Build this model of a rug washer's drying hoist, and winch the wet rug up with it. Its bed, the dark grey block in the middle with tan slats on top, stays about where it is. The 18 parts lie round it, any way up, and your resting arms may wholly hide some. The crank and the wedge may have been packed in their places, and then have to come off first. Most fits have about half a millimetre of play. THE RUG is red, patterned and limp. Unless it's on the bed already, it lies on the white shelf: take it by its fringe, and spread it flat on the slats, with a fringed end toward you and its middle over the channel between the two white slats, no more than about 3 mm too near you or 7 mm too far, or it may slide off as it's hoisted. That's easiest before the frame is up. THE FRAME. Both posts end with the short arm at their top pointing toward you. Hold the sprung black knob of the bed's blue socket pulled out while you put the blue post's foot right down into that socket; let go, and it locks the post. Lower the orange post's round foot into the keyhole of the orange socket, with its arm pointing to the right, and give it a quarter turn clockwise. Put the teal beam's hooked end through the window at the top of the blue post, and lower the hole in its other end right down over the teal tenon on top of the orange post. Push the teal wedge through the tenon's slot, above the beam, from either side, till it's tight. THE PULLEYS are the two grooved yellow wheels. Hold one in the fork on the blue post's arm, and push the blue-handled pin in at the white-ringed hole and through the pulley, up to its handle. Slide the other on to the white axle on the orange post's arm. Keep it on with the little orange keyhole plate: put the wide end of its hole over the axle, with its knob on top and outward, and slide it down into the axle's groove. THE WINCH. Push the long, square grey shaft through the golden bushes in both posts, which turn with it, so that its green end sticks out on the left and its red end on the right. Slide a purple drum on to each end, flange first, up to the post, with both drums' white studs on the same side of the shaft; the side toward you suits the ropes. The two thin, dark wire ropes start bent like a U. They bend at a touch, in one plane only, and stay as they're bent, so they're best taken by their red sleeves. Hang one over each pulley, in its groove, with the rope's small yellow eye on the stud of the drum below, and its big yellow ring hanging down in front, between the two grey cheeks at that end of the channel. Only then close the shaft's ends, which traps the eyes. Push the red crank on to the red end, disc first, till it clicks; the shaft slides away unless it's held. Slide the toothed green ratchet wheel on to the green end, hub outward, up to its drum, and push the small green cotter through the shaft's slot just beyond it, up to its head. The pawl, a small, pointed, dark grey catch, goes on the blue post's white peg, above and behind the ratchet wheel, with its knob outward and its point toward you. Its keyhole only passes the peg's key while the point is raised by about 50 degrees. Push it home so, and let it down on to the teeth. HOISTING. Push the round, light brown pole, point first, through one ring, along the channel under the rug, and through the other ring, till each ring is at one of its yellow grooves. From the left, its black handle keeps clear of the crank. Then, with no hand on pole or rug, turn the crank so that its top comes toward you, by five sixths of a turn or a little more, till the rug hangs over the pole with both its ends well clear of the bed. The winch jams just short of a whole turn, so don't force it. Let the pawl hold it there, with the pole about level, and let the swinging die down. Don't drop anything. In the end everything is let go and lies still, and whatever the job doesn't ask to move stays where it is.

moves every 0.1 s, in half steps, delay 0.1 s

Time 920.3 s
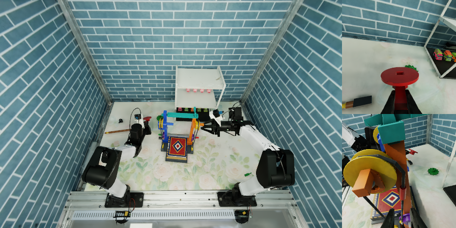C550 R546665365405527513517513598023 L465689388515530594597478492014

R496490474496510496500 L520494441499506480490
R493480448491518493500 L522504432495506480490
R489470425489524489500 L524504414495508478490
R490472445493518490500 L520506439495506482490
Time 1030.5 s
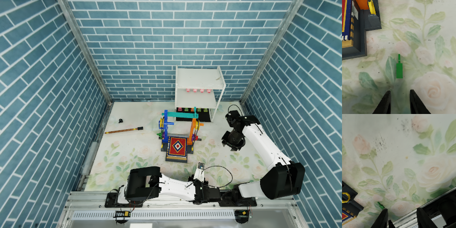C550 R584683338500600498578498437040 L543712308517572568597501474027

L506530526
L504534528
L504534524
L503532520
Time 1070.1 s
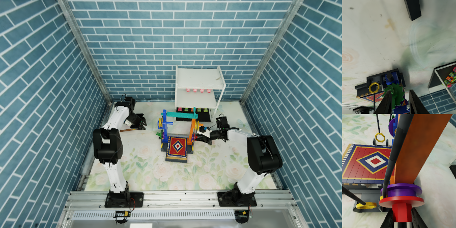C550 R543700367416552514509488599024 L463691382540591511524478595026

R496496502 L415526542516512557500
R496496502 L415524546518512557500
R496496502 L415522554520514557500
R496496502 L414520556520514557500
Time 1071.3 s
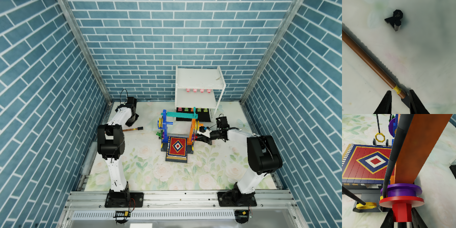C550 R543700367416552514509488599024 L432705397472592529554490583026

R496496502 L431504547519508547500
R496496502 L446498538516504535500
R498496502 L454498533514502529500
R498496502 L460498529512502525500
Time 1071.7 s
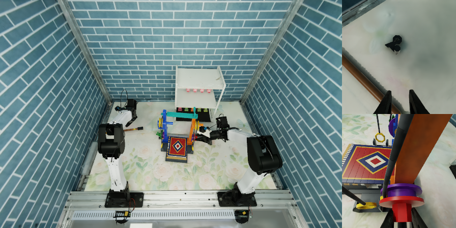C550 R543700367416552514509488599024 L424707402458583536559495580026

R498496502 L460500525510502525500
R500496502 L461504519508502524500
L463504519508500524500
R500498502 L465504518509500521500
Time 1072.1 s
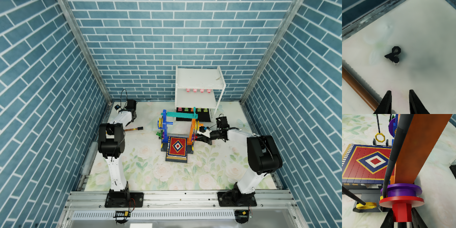C550 R543700367416552514509488599024 L420707405453579540562498579026

R500498500 L467502518509500521500
R502498502 L471502514507500518500
L475498512507498514500
L479498509507498512500
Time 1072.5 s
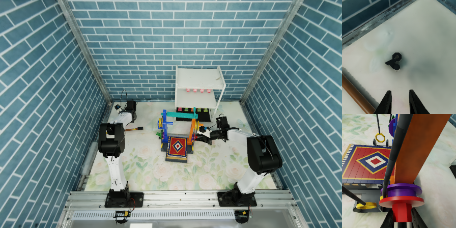C550 R543700367415552514509488599024 L418708406449575542563500578026

L482500507505498510500
L482502505505498508500
L484500505505496508500
L486502503502498506500
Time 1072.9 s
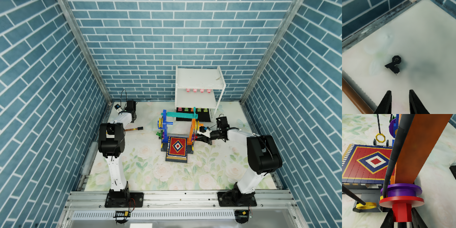C550 R543700367415551514509488599024 L417708407447573543563500578026

L490502503
L496500500
hold
hold
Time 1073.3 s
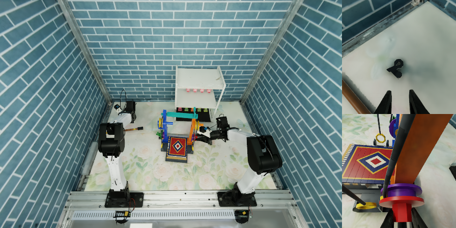C550 R543700367415551514508487599024 L415708407445572543562501578026

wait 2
L490514507500498500500
L481526513
L479530515
L479526519
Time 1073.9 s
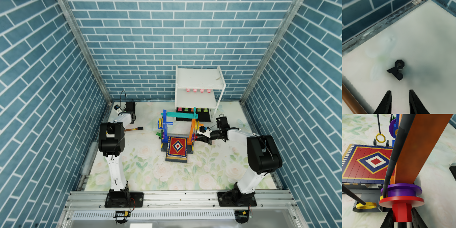C550 R543700367415551514508487599024 L414712408445572542562502579026

L484512523
L488502527508502499500
L490498529508502499500
L492494527508502499500
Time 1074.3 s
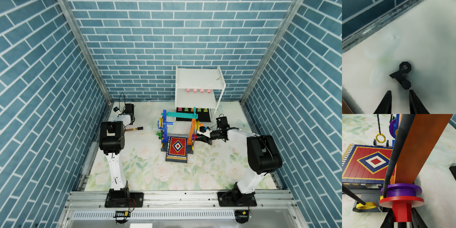C550 R543700367415551514508487599024 L411717408444572540561504579026

L494496526508502497500
L494496526508502497500
L492498527506502498500
L496496524506502498500
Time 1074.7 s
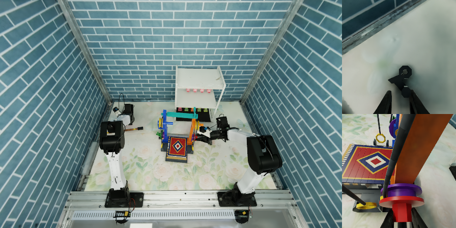C550 R543700367415551514508487599024 L409718409443572540561504579026

L499494522506502498500
L503490520506502498500
L503488520506502498500
L503488518506502496500
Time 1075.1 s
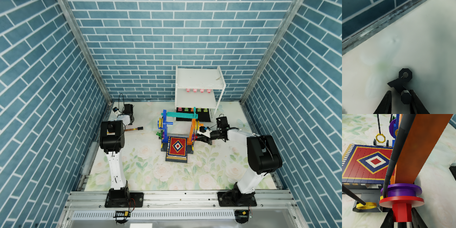C550 R543700367415551514508487599024 L408719410443572540561504579026

L503488518506502496500
L503492514506502496500
L503496508
hold
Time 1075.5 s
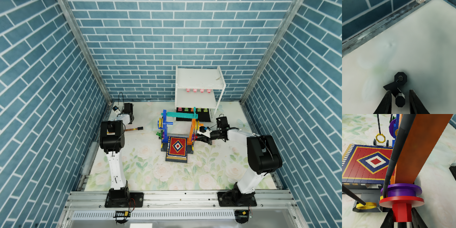C550 R543700367415551514508487599024 L408717412444571542561501579026

hold
hold
hold
L500500500500500500474
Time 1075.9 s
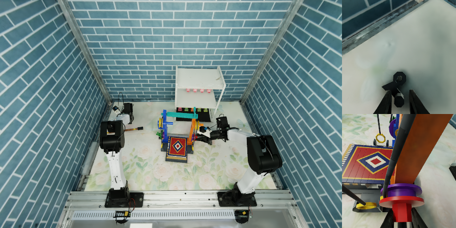C550 R543700367415551514508487599024 L409718412445572543562501579026

L500500500500500500474
L500500500500500502490
L500500500500500500490
L500500500500500500490
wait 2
L500486500
L500472498
L500446498
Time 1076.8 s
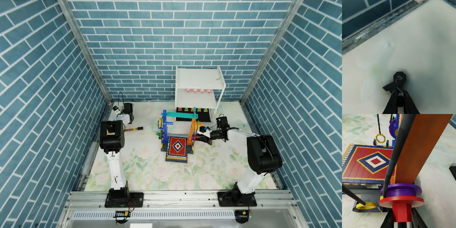C550 R543700367415551514508487599024 L409717412445571543562500579010

L500424498
L500428496
L500438494
L499450492
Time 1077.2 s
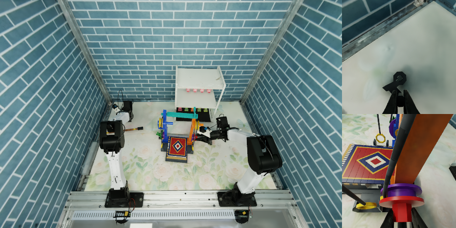C550 R543700367415551514508487599024 L409714413445572542562501579010

L500458494
L500460496
L500460500
L500468502
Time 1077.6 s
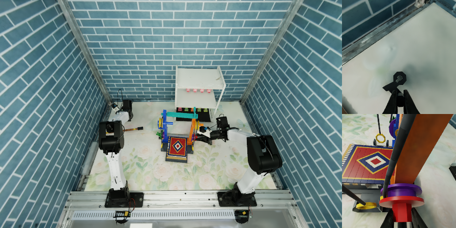C550 R543700367415551514508487599024 L409711412445572541562502579010

L500484502
hold
L500510498
L500510498
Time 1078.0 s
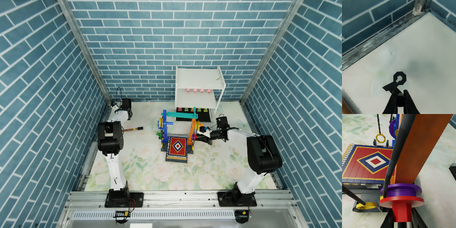C550 R543700367415551514508487599024 L409707413445571543562500579010

L500508498
L500508498
L500508498
L500508498
L500508498
L500508498
L500508498
L500508498
L500508498
L500508498
L500508500
L500506500
L500506500
L500506500
L523500488493494486490
L547494479488490473490
L570486471483486459490
L582484464481484453490
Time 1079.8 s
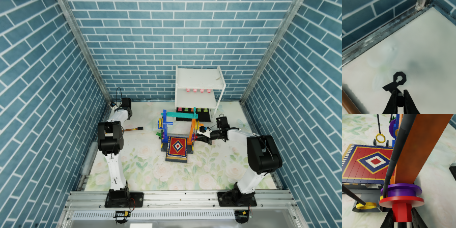C550 R543700367415551514508487599024 L410706411448576540559498581010

L593492454476484447490
L596504443470484446490
L596508437468482444490
L596506437466482444490
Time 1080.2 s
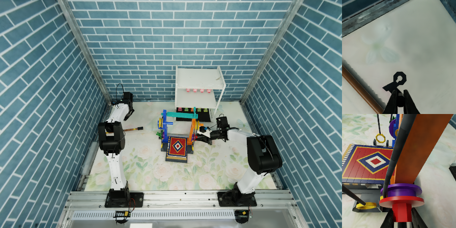C550 R543700367415551514508487599024 L422700408464588532552490585011

L598500435468482444490
L598496437468482446490
L600494435468482446490
L600490437468482446490
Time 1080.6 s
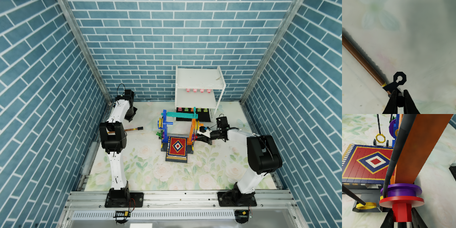C550 R543700367415551514508487599024 L434698403485597521542487590011

L600490437466482444490
L600486437466482444490
L602484437466482444490
L604482437466482444490
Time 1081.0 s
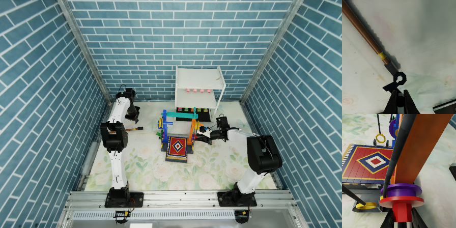C550 R543700367415551514508487599024 L446695398509599512532486594011

L604480439468482444490
L602476441468482444490
L602474441468482444490
L602470437468482442490
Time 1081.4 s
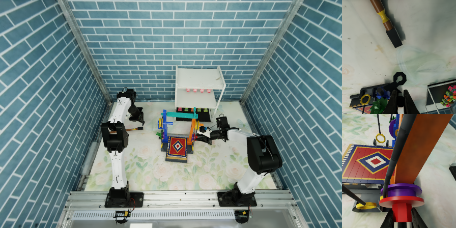C550 R543700367415551514508487599024 L458692393532595503522489597011

L598466439470484446490
L591454446475484450490
L579442459483486457490
L560442470490490467490
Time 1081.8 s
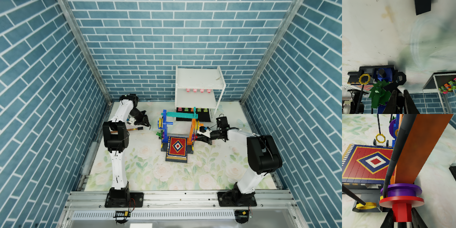C550 R543700367415551514508487599024 L469694387552585493513500599011

L550446475492490472490
L546452475492492474490
L544456471490492477490
L544454473490494477490
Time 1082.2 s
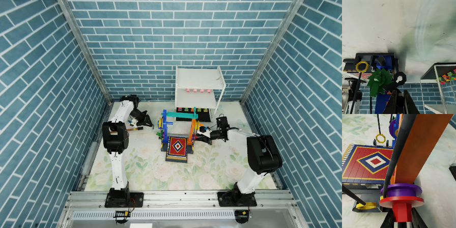C550 R543700367415551514508487599024 L474691385561579493509501600011

L542454475493494478490
L540454475493494478490
L538456473493494480490
L534456476493496480490
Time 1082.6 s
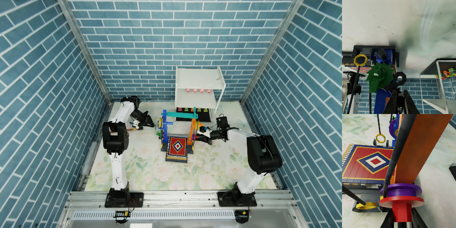C550 R543700367415551514508487599024 L478690384566575493507503600011

L529458478493496484490
L525460480495498488490
L521462481493498490490
L521462481493498490490
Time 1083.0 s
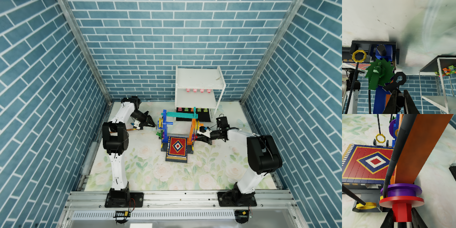C550 R543700367415551514508487599024 L479689384568573493506503600011

L521462479495498490490
L517466481495500492490
L511476483496500494490
L503492490494500496490
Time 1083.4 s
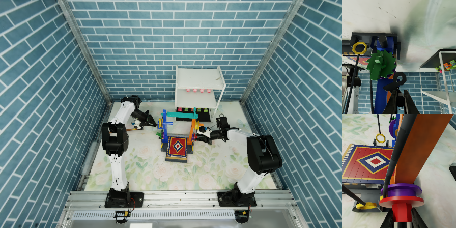C550 R543700367415551514508487599024 L481684382571570494506503600011

L500502496
L498504500
L498506504
L498506506
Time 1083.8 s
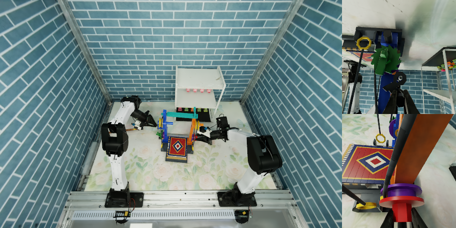C550 R543700367415551514508487599024 L482683381572569492506506600011

L498504506
L498506504
L498508504
L498508502
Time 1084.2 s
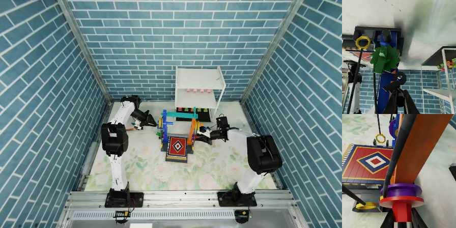C550 R543700367415551514508487599024 L482683381572569492506505600011

L498508502
L498508502
L500508502
L500506500
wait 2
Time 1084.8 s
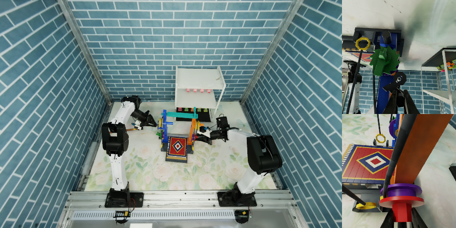C550 R543700367415551514508487599024 L482684381572569492506506600011

hold
L502500500
L506500500
L508500499
L510500499
L508500499
L506500500
L504500498
hold
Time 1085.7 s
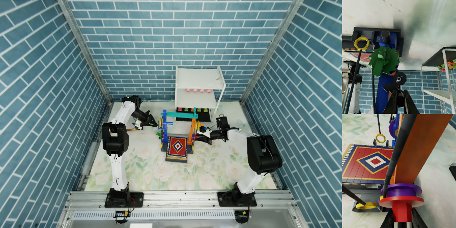C550 R543700367415551514508487599024 L483684381572569492506505600011

L504500498
L504500498
hold
hold
hold
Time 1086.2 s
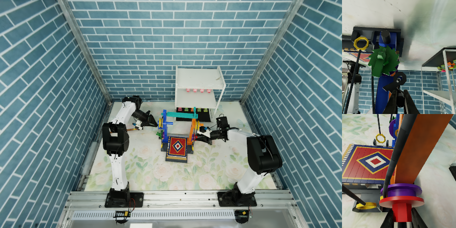C550 R543700367415551514508487599024 L483684381572569492506506600011

hold
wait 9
L500496498
L500496498
hold
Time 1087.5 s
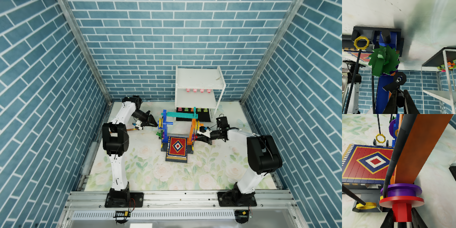C550 R543700367415551514508487599024 L483684381572569492506506600011

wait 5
L504502500
L510502499
L516502499
L518502499
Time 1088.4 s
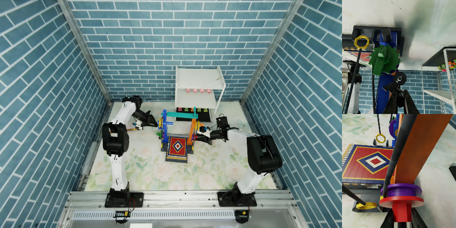C550 R543700367415551514508487599024 L484684381572569492506506600011

L518500501
L518500501
L518502501
L518502501
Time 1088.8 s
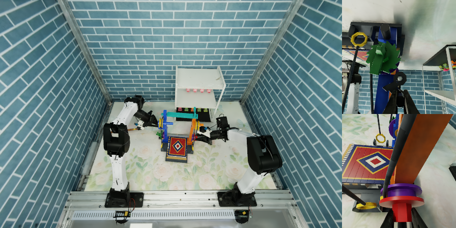C550 R543700367415551514508487599024 L487684381572569492507505600011

L510502501
L506502502
L504502502
L504502502
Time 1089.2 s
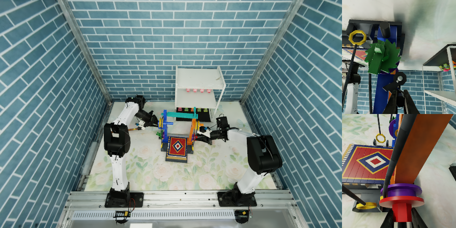C550 R543700367415551514508487599024 L488684381571570492506506600011

L504502502
L504502502
L504502502
L504502502
L504502500
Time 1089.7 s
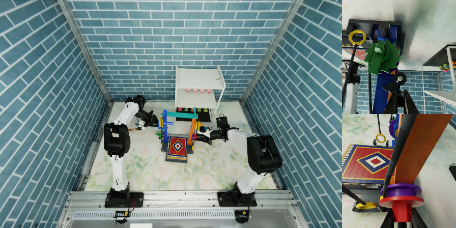C550 R543700367415551514508487599024 L488684381571570492506506600011

L504502500
hold
hold
hold
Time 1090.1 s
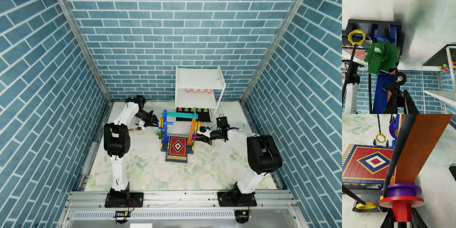C550 R543700367415551514508487599024 L488684381571570492505505600011

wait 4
L500500500
hold
hold
hold
R500500500510500497490
R498502500520500497490
R500502500520502497490
R500502502516502497490
R500502504508502495490
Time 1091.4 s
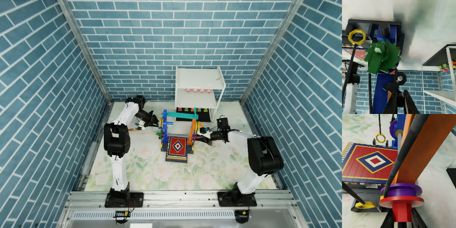C550 R543700367415550517509481598024 L488684381571570492505505600011

R500502502506500496490
R500502502
hold
L500500498514500499490
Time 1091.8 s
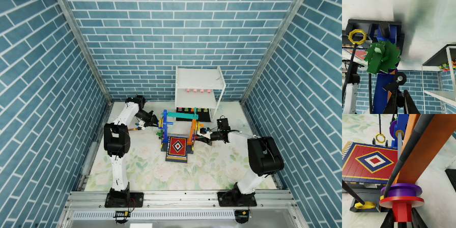C550 R543700367415549518509480598024 L488684381571570492505505600011

L500500496530500498490
L498502494542500497490
L498502496546498497490
L498502498548498499490
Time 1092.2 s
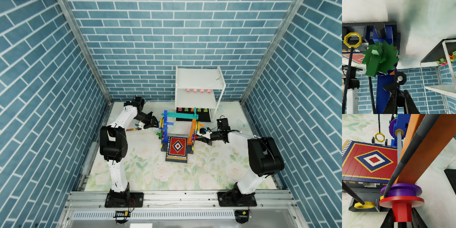C550 R543700367416550518508478597024 L488683379573569502505491599011

L498504500548498499490
L498504500548498499490
L498504500548498499490
L498504502548496501490
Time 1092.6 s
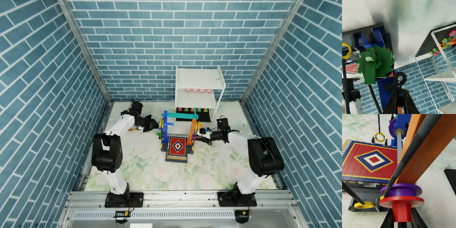C550 R543700367416550519508478597024 L488683377574564519505466594011

L498504502548496501490
L498504502548496499490
L498504502550496499490
L498502504534496500490
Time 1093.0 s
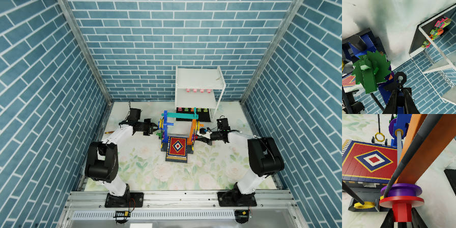C550 R543700367416550519508478597024 L488683376575556535504444583011

L498502506520496501490
L498502504508496501490
L498502504
L496502502
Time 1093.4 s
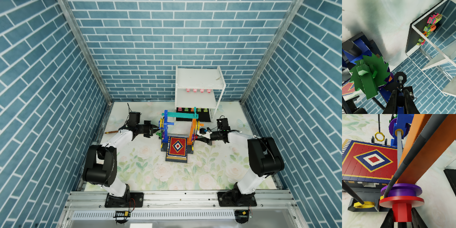C550 R543700367416551519508477597024 L488683376575552540504436576011

hold
hold
hold
hold
